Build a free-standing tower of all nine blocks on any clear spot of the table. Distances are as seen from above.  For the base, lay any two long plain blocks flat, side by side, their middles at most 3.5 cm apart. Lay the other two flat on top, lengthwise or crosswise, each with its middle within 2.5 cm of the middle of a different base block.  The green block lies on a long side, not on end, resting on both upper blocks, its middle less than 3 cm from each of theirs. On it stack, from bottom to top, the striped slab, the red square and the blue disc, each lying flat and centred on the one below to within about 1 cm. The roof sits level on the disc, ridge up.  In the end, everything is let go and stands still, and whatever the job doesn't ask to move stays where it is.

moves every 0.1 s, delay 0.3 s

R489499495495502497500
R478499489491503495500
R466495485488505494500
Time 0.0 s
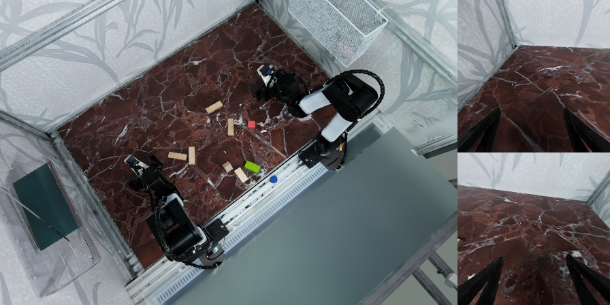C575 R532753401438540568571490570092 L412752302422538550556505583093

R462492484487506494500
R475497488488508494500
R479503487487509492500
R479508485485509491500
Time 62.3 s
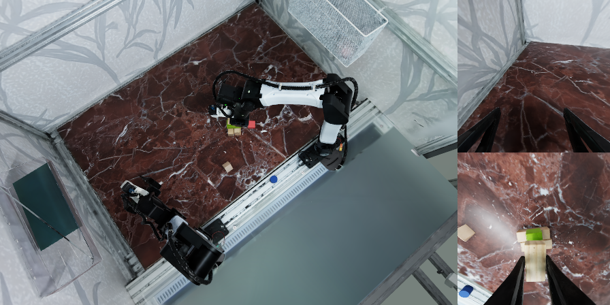C575 R507745352478597504501496600028 L413752281423538552556499583093

R496506500498497503490
R495504500498499503490
R495502500497500503490
R495500500497500503490
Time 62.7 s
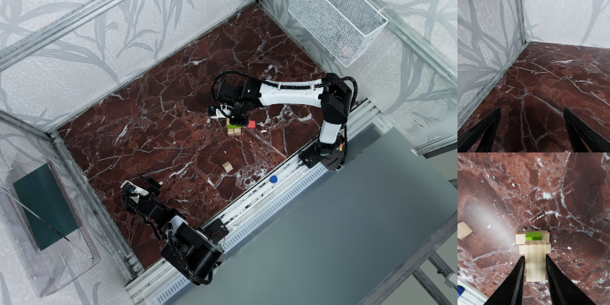C575 R506747352476597503494496600028 L413752281423538552556499583093

R496499500497500503490
R496499500497500503490
R496499500497501503490
R497499500498501502490
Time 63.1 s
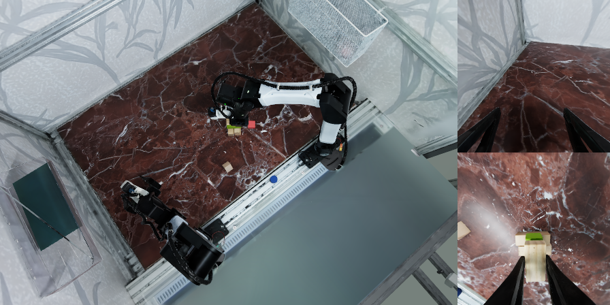C575 R506748352476597502493496600028 L413752281423538552556499583093

R498499499
hold
hold
hold
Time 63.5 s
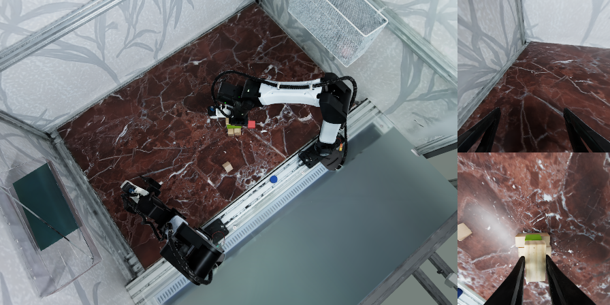C575 R505748353474597501493497600028 L413752281423538552556499583093

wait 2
R501501500
R502501500499500499490
R503503499
R502504500
R502504500
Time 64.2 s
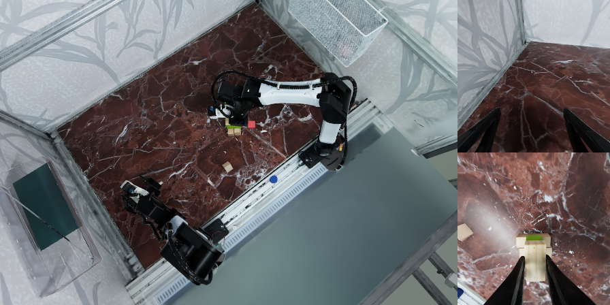C575 R505748352474597500493498600028 L413752281423538552556499583093

R501503500
hold
hold
hold
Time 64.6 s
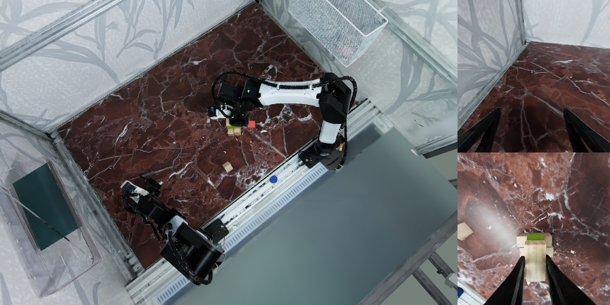C575 R506749352474597499493499600028 L413752281423538552556499583093

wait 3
R501504501
R501506501500500499490
R500505501
R499503500
R500500500500499499534
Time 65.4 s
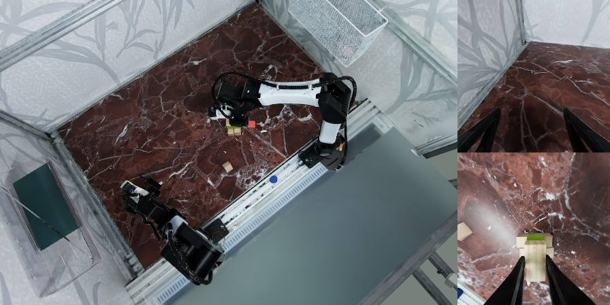C575 R506749352475597499493499600028 L413752281423538552556499583093

R500500500500499499534
R500499500500499499523
R500496500
R499486500501500503500
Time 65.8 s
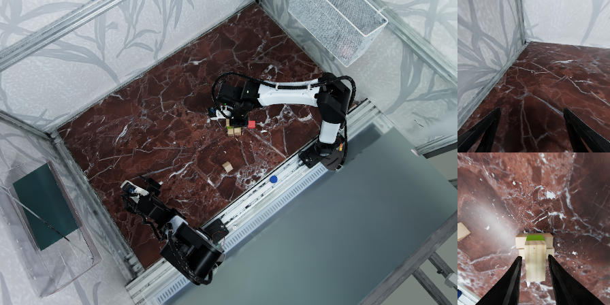C575 R506750352475597499493499600038 L413752281423538552556499583093

R499477500502500506500
R507464502502500510500
R514451503502501514500
R528456505502501515500
R537469506502500514500
R536484504501499510500
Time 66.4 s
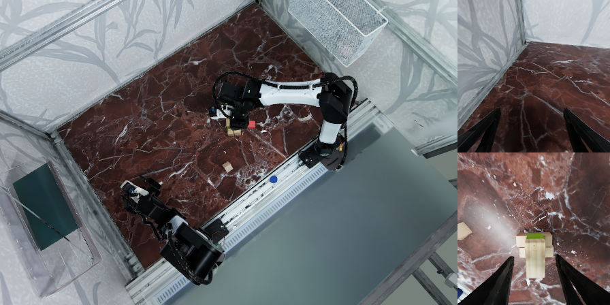C575 R506749352474597499494499600060 L413752281423538552556499583093

R526505503501498510500
R514518502502498512500
R510526502502498513500
R501522503503498514500
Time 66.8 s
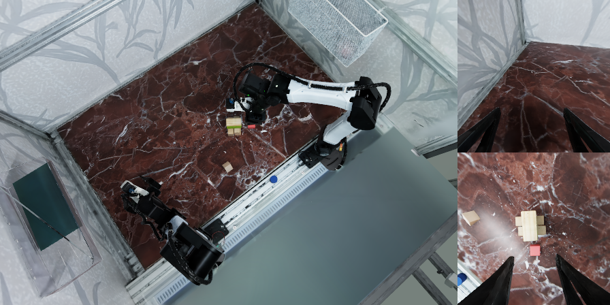C575 R519740355462592501498498600060 L413752281423538552556499583093

R490512506504498517500
R485506506505498517500
R485502505505498516500
R485495505504498513500
